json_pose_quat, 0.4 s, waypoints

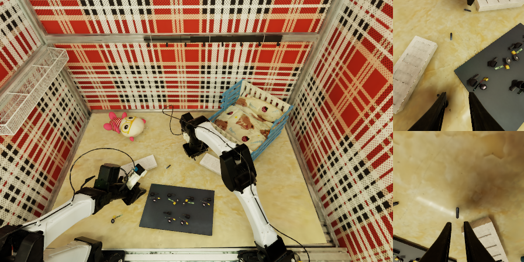R 432 -47 39, 9 5 -100, 49 -87 0, 21. L 256 182 60, 45 -46 -76, -70 -72 3, 37. Camera -118 -56 885, 64 0 -77, 0 -100 0
{"right": {"position": [0.432, -0.047, 0.039], "rotation": [0.013, -0.966, -0.254, -0.048], "gripper": 0.021}, "left": {"position": [0.256, 0.182, 0.060], "rotation": [0.140, 0.872, -0.349, 0.313], "gripper": 0.037}}

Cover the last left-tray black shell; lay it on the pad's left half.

{"right": {"rotation": [0.014, -0.966, -0.254, -0.047]}, "left": {"position": [0.258, 0.211, 0.048], "rotation": [0.005, 0.999, 0.013, 0.038], "gripper": 0.030}}
